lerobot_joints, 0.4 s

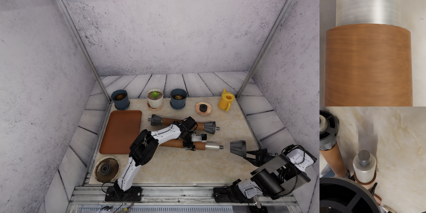R joints -64 83 54 -87 -45 7, 171 -386 144, 50 58 -64, -81 5 -58, 25. L joints -50 127 97 -39 25 43, 277 -127 52, -9 -52 -85, -99 13 2, 60. Camera -123 50 924, 65 5 -76, 1 -100 -5
{"right_j1.pos": -63.6, "right_j2.pos": 82.6, "right_j3.pos": 54.2, "right_j4.pos": -87.0, "right_j5.pos": -44.7, "right_j6.pos": 7.0, "right_grip.pos": 28, "left_j1.pos": -50.3, "left_j2.pos": 127.3, "left_j3.pos": 97.5, "left_j4.pos": -39.1, "left_j5.pos": 24.8, "left_j6.pos": 43.0, "left_grip.pos": 69}

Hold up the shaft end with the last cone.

{"right_j1.pos": -63.6, "right_j2.pos": 82.6, "right_j3.pos": 54.4, "right_j4.pos": -87.0, "right_j5.pos": -44.7, "right_j6.pos": 7.0, "right_grip.pos": 0, "left_j1.pos": -48.6, "left_j2.pos": 123.9, "left_j3.pos": 95.4, "left_j4.pos": -36.0, "left_j5.pos": 30.1, "left_j6.pos": 43.4, "left_grip.pos": 22}
